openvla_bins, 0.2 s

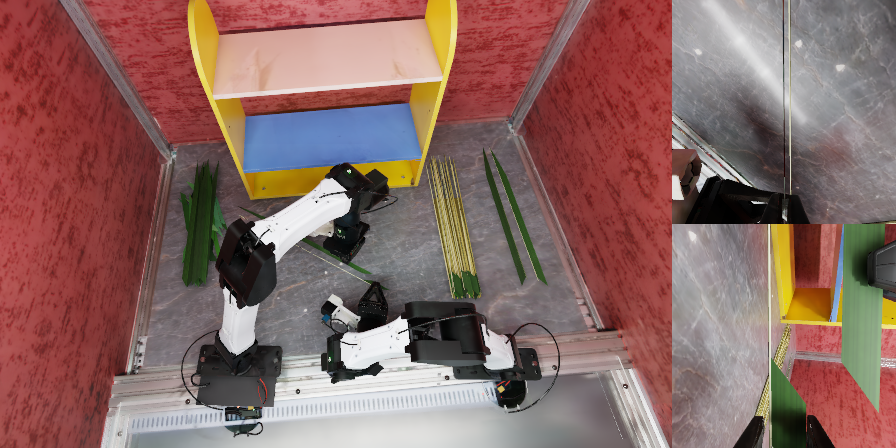R 93 158 910, 19 -75 63, 3 -64 -77, 21. L 26 82 902, 2 67 74, 53 -63 56, 2. Camera 968, -2 -48 -88

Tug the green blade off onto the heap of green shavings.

128 128 128 128 128 128 0 128 128 128 128 128 128 0
